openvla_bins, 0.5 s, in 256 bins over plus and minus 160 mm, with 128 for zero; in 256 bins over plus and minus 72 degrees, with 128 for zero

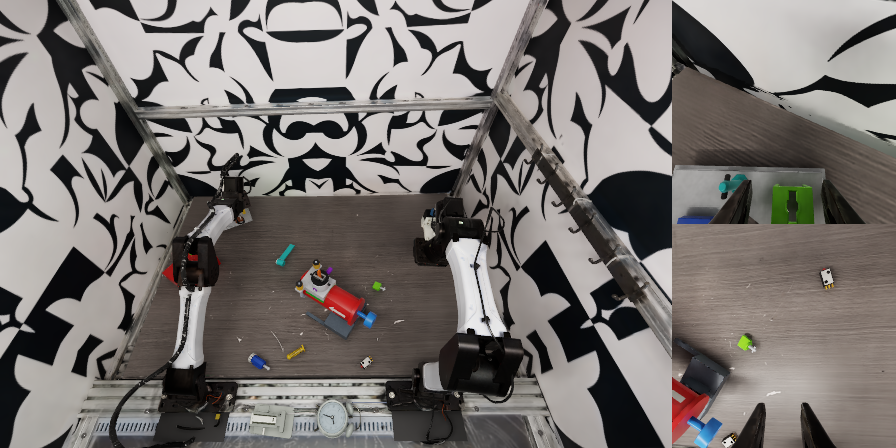R 241 96 819, -8 33 94, 100 6 6, 23. L -402 -92 1179, -33 -16 93, 90 -35 26, 47. Camera 921, -2 -62 -78

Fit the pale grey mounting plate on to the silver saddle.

128 128 128 128 128 128 63 128 128 128 128 128 128 0
